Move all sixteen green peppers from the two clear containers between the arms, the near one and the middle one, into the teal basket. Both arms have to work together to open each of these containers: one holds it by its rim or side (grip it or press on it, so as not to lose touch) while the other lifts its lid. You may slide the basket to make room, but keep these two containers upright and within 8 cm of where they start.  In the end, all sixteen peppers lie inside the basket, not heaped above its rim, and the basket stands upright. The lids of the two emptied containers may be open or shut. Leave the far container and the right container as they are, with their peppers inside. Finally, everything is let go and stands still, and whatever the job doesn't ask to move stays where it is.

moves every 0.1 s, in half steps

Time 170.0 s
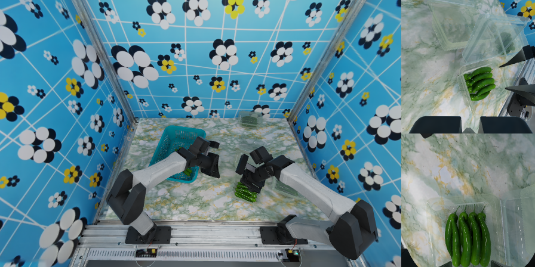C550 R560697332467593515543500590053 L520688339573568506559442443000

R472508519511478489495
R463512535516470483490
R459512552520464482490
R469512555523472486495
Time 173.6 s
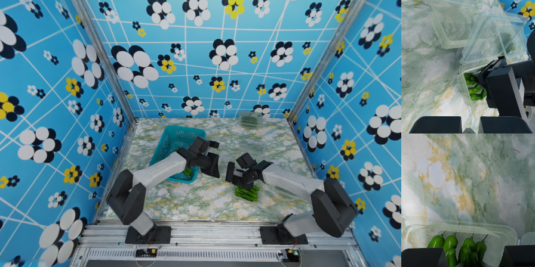C550 R554713340473595517524489596019 L520688339573568506559442443000

R500498498500500500491
R500498498500500500495
R500498498500500500495
R500498498500500500495
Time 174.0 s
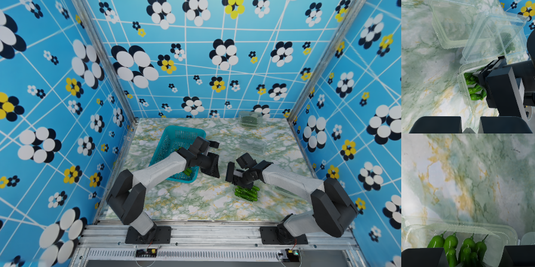C550 R554713340473595517524489596018 L520688339573568506559442443000

R500498498500500500505
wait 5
R496470496 L477496490510500503540
R493440491 L454492480520500504540
R491440491 L452490479520500504537
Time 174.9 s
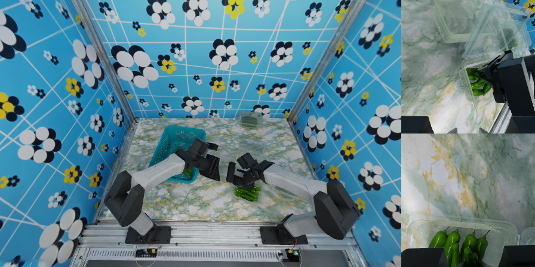C550 R555710339473595517524490596018 L517689336572569506559443443037

R482422498 L443474483530498503515
R478416494 L439468486538498502500
R485432491 L447478489532498503500
R474430496498502504500 L441480488534496505500
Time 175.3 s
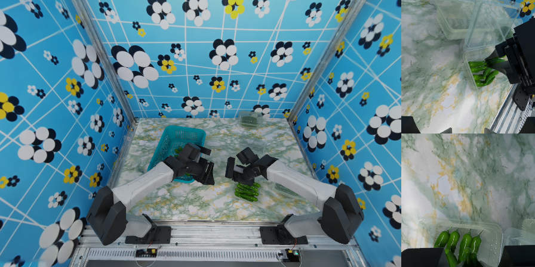C550 R551700339471594518524489597018 L509686332572568514559450437044

R466432499497502506500 L435482488537496508500
R445430509497502510500 L418486478539496510500
R430434516497502514500 L414482476543496510500
R424448517495502514500 L412482476543496512500
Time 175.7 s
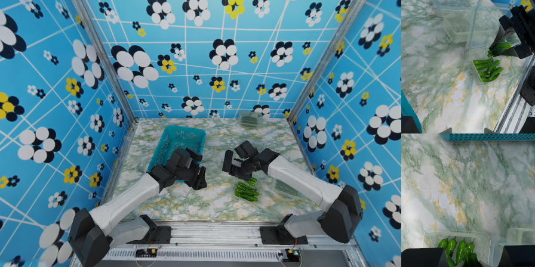C550 R546690342467592522524486596018 L501683329572565524559460430044

R422460513491500513500 L410490474541496514500
R421460511491498513500 L406496471537496515500
R416456512491498515500 L406500471537494515500
R414458514490498517500 L406502469535494517500
